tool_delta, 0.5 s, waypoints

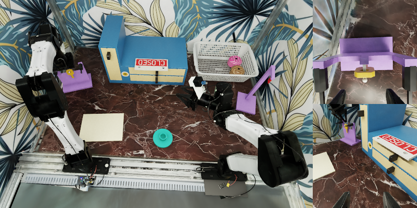R 125 657 462, -85 18 50, 51 0 86, 40. L -424 676 612, -13 93 35, 96 4 27, 48. Camera 848, 2 86 52, 100 -2 0

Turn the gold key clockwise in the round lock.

R500500500500500500501 L498498508499497498501
